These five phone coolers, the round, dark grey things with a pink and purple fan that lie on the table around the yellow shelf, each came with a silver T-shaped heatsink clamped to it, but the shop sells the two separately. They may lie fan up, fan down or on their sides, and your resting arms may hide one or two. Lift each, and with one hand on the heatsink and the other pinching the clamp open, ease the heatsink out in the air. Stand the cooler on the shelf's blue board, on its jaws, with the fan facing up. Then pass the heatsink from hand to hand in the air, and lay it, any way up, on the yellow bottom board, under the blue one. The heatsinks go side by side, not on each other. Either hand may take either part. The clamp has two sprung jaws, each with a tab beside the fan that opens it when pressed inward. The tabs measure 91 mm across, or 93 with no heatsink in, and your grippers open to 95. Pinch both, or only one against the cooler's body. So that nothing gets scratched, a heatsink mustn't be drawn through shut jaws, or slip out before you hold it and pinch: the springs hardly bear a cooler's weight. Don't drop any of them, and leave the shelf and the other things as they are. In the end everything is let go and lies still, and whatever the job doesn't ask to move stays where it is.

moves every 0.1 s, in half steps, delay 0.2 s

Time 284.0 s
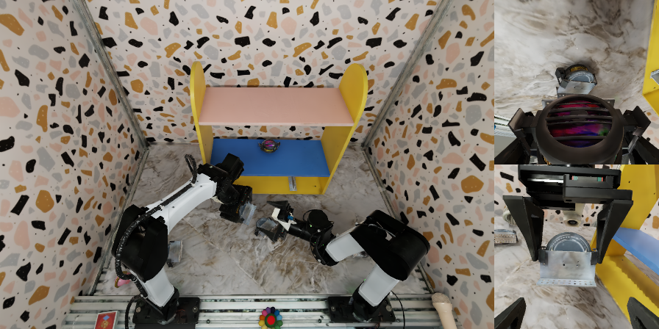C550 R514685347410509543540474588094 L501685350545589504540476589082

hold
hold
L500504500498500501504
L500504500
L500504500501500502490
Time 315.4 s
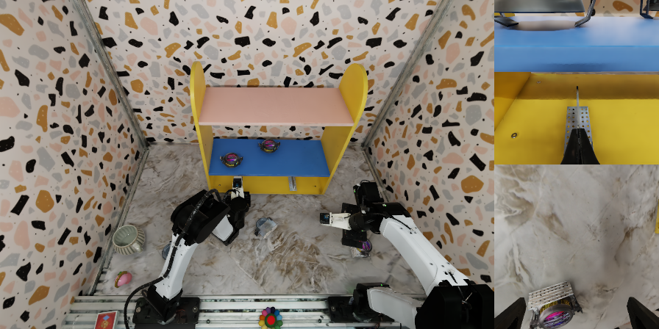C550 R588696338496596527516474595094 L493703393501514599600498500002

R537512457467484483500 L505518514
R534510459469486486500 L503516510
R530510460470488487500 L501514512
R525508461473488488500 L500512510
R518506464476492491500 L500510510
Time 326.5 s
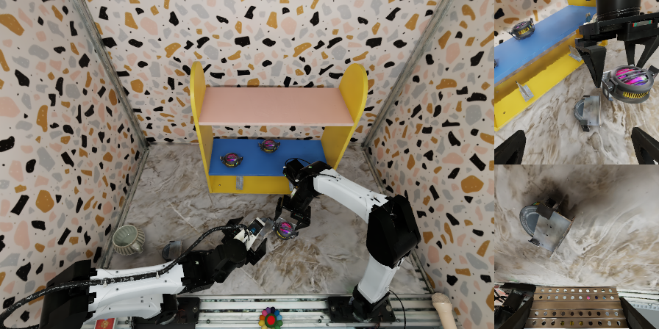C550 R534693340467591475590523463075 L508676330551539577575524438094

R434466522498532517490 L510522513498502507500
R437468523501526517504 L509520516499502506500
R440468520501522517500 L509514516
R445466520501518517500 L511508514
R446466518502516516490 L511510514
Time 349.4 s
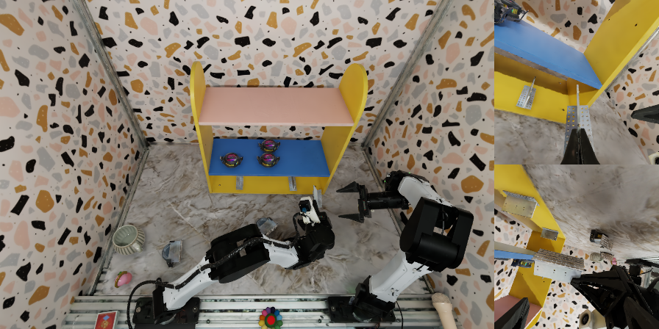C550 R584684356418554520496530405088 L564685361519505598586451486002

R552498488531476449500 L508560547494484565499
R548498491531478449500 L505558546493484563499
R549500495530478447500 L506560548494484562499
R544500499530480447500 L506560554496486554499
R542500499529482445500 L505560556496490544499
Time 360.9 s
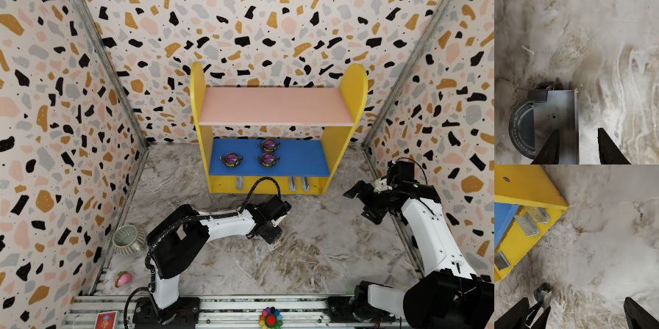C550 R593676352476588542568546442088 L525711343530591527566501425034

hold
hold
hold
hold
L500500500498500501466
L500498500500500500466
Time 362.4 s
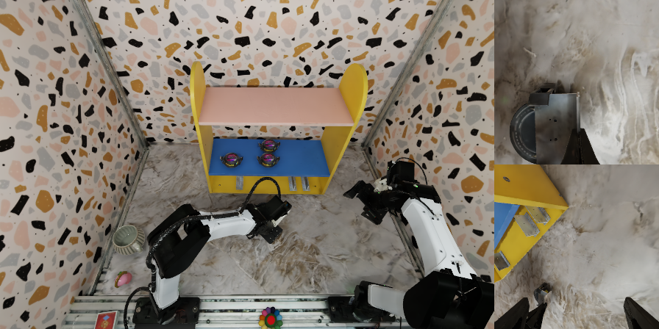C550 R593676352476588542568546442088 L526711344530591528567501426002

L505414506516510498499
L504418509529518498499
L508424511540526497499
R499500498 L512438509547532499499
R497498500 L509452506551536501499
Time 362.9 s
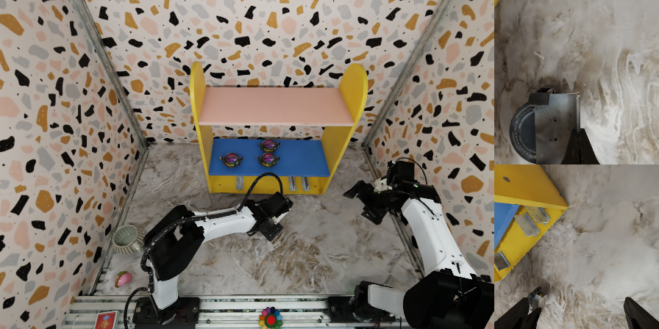C550 R593676352476588542568546442088 L525704344528591531564506424002

R482498493496500501500 L506460505552536503499
R470498487491502502500 L509456508554538499499
R455494481485502504507 L514448512558536496499
R450494478482504503507 L518442514558536494499
R445492477480504503500 L522440513560536492499
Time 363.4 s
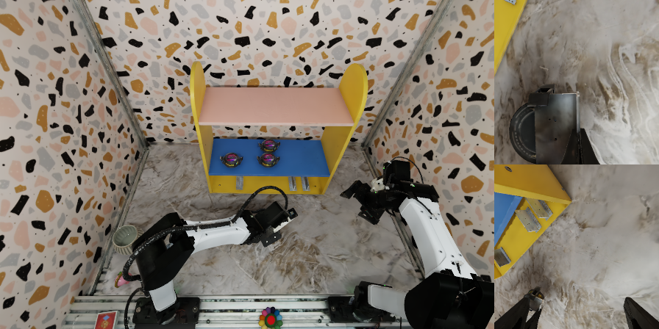C550 R589675352474588540568546443089 L525702342532584544545527415002

R443496475480504503500 L522438513560538492499
R443500475477504503500 L522438513560538492499
R446500476478504501500 L522434513561538491499
R446498476478504501500 L524430512563536490499
R446498476478504501500 L524428509562536488499
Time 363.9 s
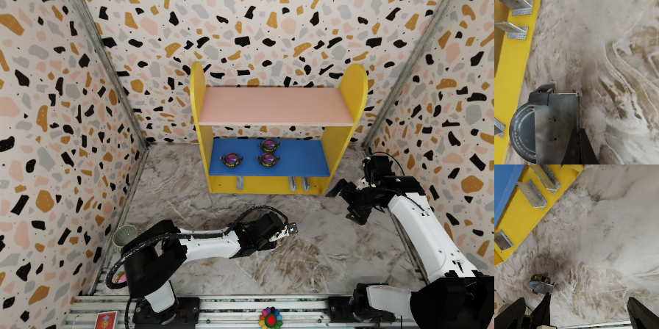C550 R576673349470590531569543441094 L524702341540573555524550417002

R446496476478504501500 L526424508562536488499
R447498477478504501500 L526422508562538486499
R446498476478504501500 L526420505562538486499
R446498476478504501500 L527420502562538486499
R443498475478502501500 L527416499561540484499
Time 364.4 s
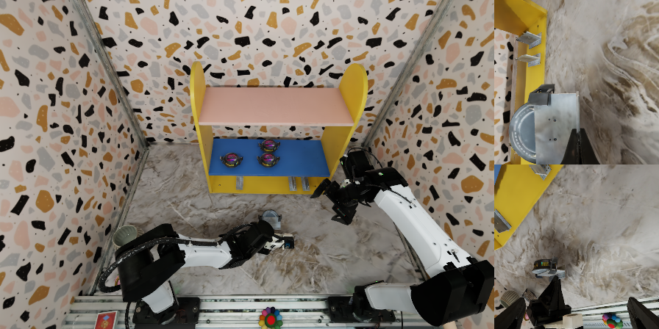C550 R562671345466592520570538439094 L524701340551559562503571430002

R443496475478502501500 L529416498561542484499
R442496476478502501500 L525418496561542484499
R441496475477502503500 L523420497561540484499
R442496474477500503500 L520426497559540485499
R444498472477500503500 L521434494558542486499
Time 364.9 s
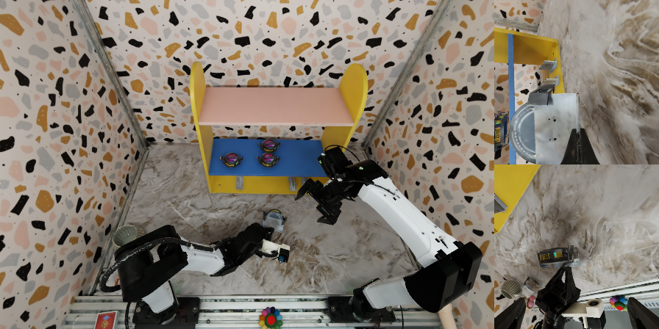C550 R549669342464593509571533438094 L526698339564544563486587453002

R463500478481502502500 L518438494546532485499
R468502481486502501500 L516438491546532485499
R472504486487502500500 L516436488546532485499
R472504489490500500500 L513440490542530486499
R478514491492500499500 L510446490543530487498
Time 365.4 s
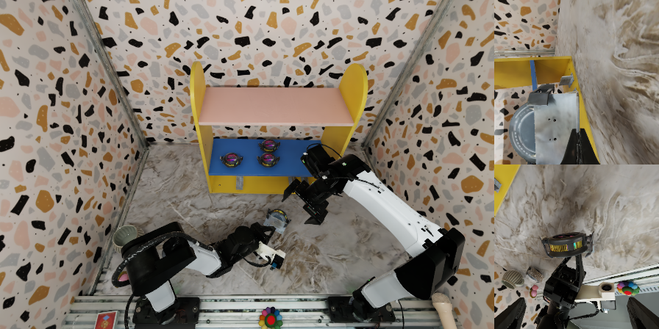C550 R538668340462592501571530436094 L527696338575532558478594476002

R487520492493500498500 L509446488546532488498
R492520496 L508448487540528487498
R492524496 L506450488539526488498
R496528495 L506446488536524488498
R497534492495500496500 L503450490536524488498
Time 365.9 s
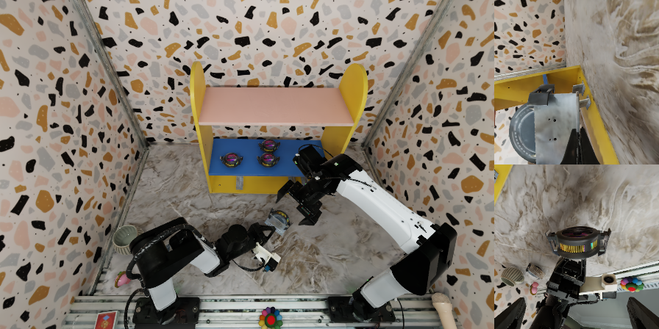C550 R534668339461592499571529436094 L527696338582526551473596495002

R501534492492500496500 L503456490530520487498
R501534492492500496500 L503458490529520488498
R501532492494502495500 L502458489526518488498
R503532490494502495500 L501454492523516487498
R504528489494500495500 L501456492520512487498
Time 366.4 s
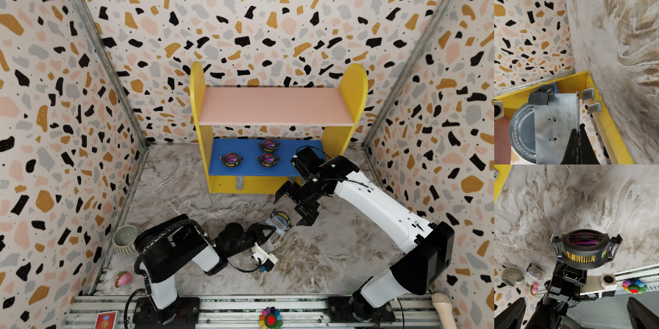C550 R533670339460592499571530436094 L527695338587521545472596508002

R507524492494500495500 L503460490518510487498
R507522492494500495500 L503460490515508486498
R507522492494500495500 L501460492513506485498
R507522492494500495500 L501464494512506486498
R507520492495500496500 L500468497510504490498
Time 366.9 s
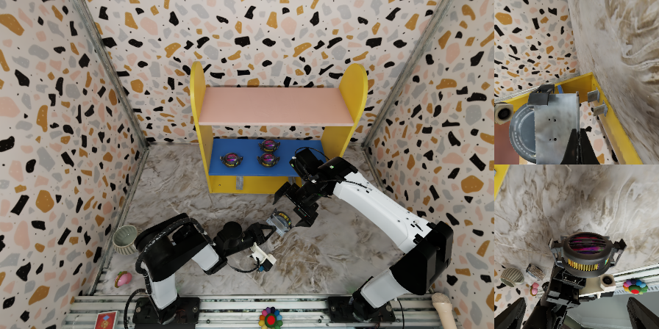C550 R532671339460592498571529436094 L527694337588519543473595513002

R506514495 L500476500507502492498
R503506498 L500484500504500495498
L500490500
L500494500
hold
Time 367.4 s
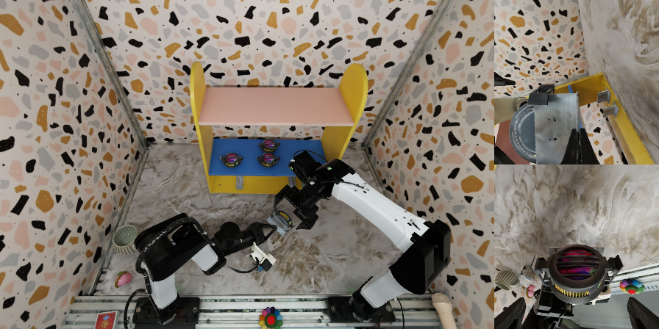C550 R533674338462592496572526435094 L528690337590513541478596518002

hold
hold
R495502504501502502500
R489504506505502504500
R486510505504502505500
R485514504504502505500
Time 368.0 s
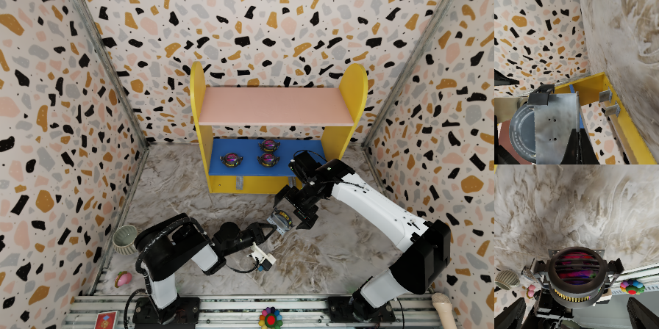C550 R533674338462592496572527435094 L528690337590512541479596518002

R483514501505502506500
R480514500505502506500
R486512505505500506500
R491508512505500506500
R499506518504500505500
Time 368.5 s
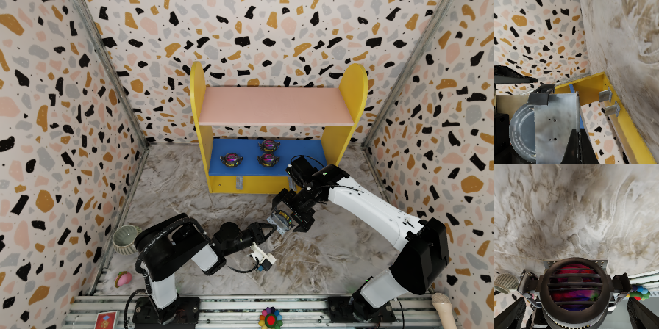C550 R531679338461592496571527435094 L528689337590512541479596518002

R505508519
R506508518
R506512518
R507512515
R505512514
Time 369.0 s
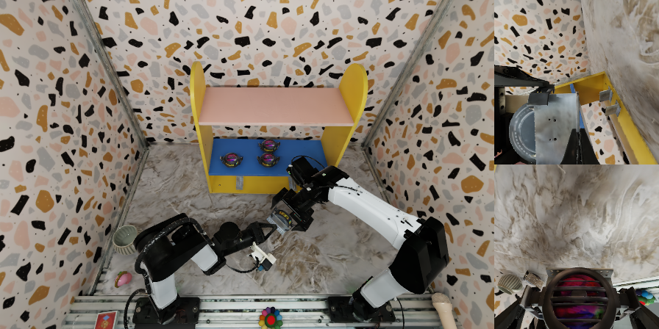C550 R531681340459591498570529434094 L527689337590512541479596518002

R506510508500498500500
R506508501498498497500
R504506499
R503504500
R503502500
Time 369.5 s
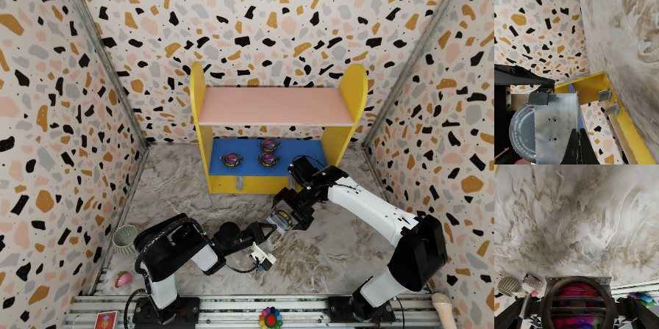C550 R532682342460591498570529434094 L527689337590512542479596518002

hold
hold
hold
hold
R501496502
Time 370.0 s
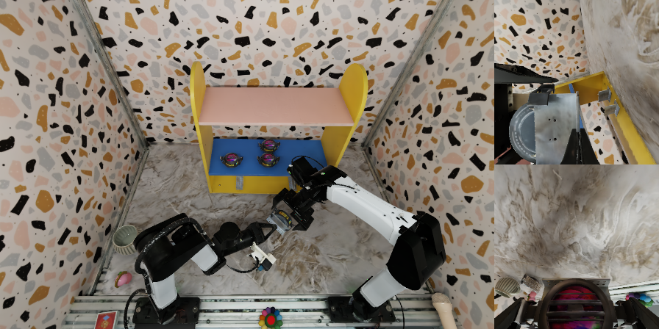C550 R532683341460592496570528434094 L527690337590512542479596518002

R501496502
R500496503
R500494503
R500496503
R500496503
hold
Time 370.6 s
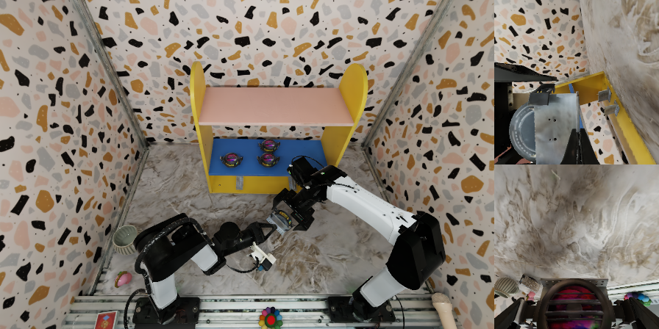C550 R533683341461592496571527435094 L527690337590512542479596518002

hold
hold
R498498501503500500485
R498498501503500500485
R498500501501500502490
R497498500501500502494
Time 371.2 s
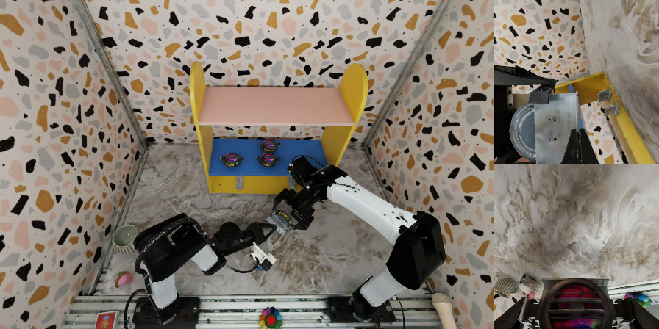C550 R533683341461592496571527435088 L527690337590512542479596518002

R497498500501500502494
R497500500501500502494
R498498501501500502504
R500500500
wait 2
R500494497
R500490497
R505480496
R508470494
R511458492
R514450492
R521436494
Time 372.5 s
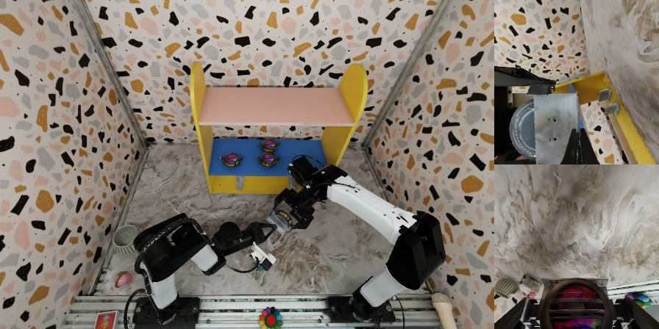C550 R533682341461592496571527434086 L527689337590512542479596518002

R528430497
R532434506509494498500
R534440512516490495500
R531456521530486490500
R530466533542482486500
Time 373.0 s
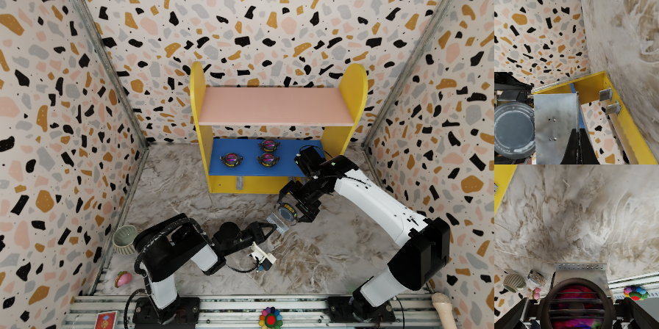C550 R536673344460592500570530435086 L527689337590512542479596518002

R527474542551482484500
R524476552555482483500
R522482556557484482500
R524486557557486479500
R520486560559486478500
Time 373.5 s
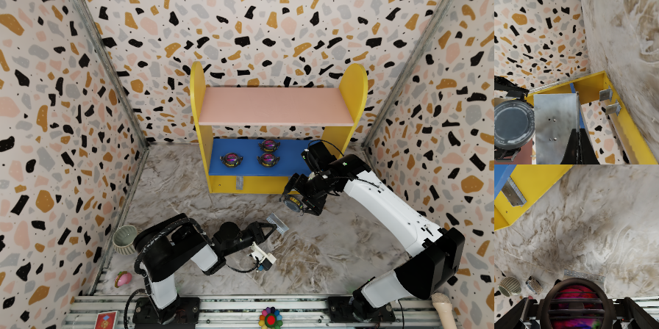C550 R540667350465592518578539451086 L527689337590512542479596518002

R517480562560486477500
R515474566563488477500
R516470571565490476500
R517468572565494476500
R519462574566496475500
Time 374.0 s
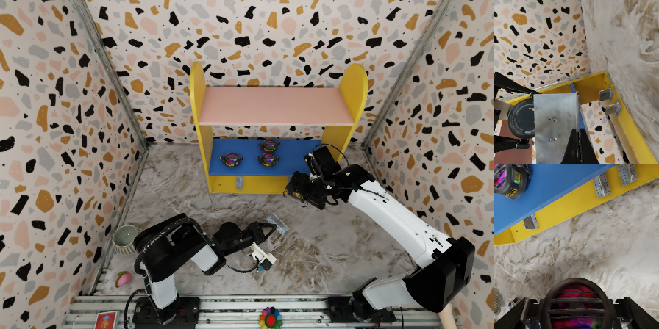C550 R545668358474587542586540470086 L527689337590512542479596518002

R517458575566500475500
R517454575568502474500
R518448577569506475500
R521444577569510475500
R523438576569514475500
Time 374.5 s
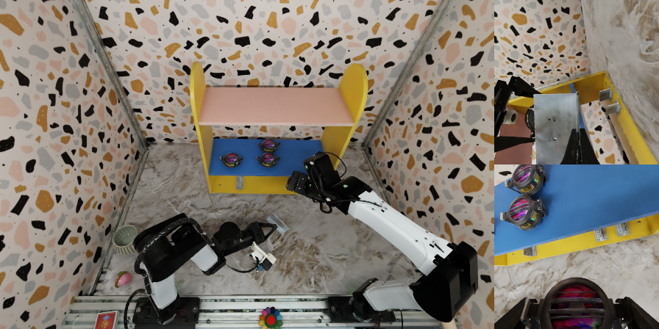C550 R548668368485574566594532486086 L527689337590512542479596518002

R523432576569516475500
R524432575569520475500
R526436573566524475500
R526446573562528476500
R526452571557530476500
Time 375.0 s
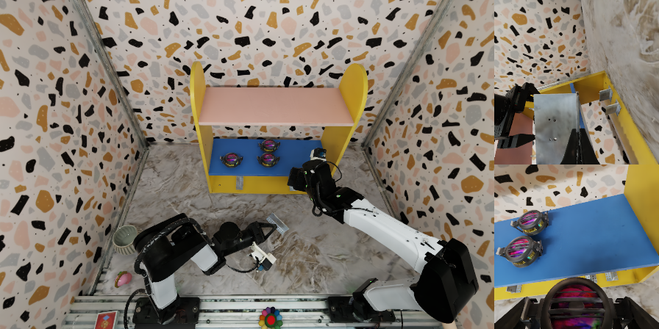C550 R552664379499550586598519491086 L527689337590512542479596518002

R525460572550528480500
R521464574543524484500
R523470583533518490500
R526472591525514496500
R524460585521510501500
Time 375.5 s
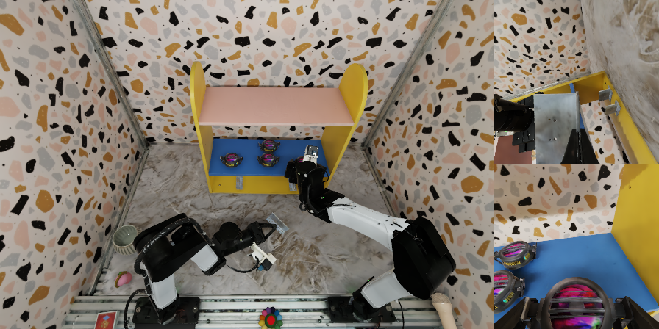C550 R554665391513529595599505485086 L527689337590512542479596518002

R515448589522506506500
R509450591522502506500
R507458588519500505500
R511470590516500505500
R512472592514500505500
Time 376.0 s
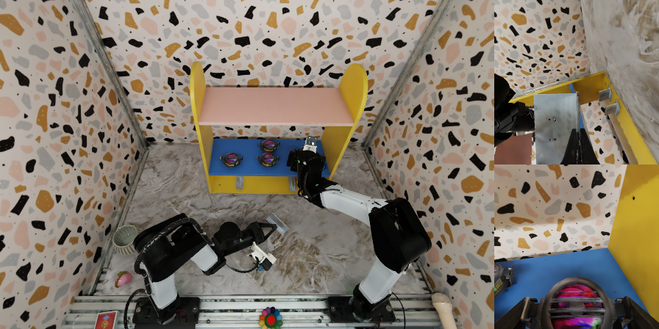C550 R559666407519526595598501480086 L527689337590512542479596518002

R508468587515500506500
R508476580514500505500
R508488567510500503500
R505488549510500503500
R501498532506500501500
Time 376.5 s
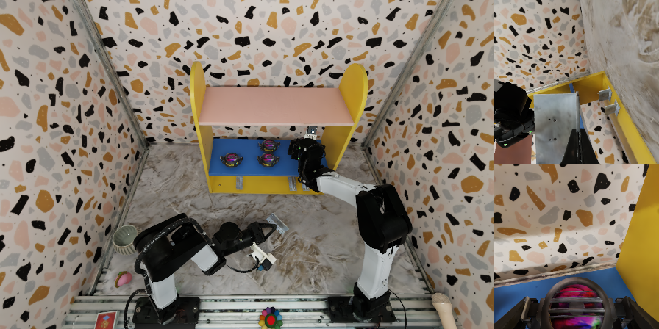C550 R562668422519525595598502480086 L527689337590512542479596518002

R500502520504500502500
R498498517
R499500518504500502500
R501500517
R502498516504500502500
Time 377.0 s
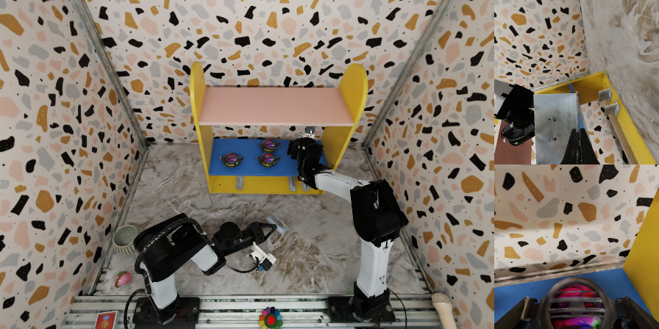C550 R562673425518528594598501481086 L527689337590512542479596518002

R502496516
R504494515506502501500
R502496516506502501500
R502498516
R502498516
